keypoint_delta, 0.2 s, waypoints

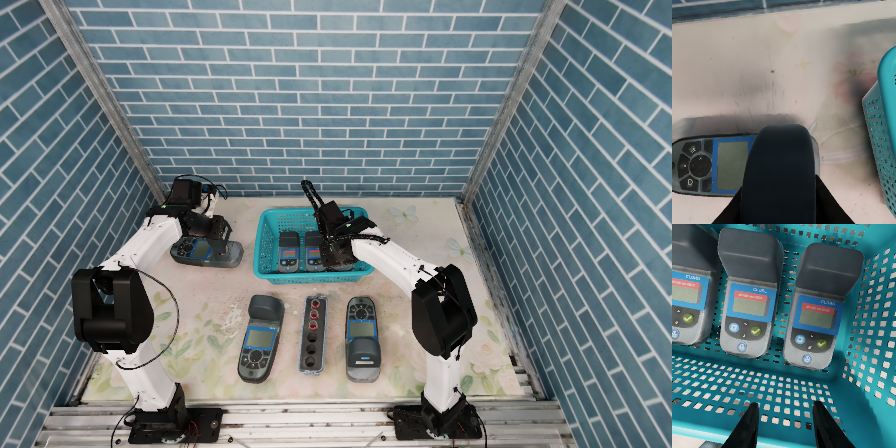R 11 761 516, -11 92 39, 97 1 25, 38. L -345 744 604, 5 83 55, 100 0 -10, 41. Camera 890, 1 76 64, 100 -1 0

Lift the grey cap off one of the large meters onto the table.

R557469461465500464481498519 L499434490493498504508498503
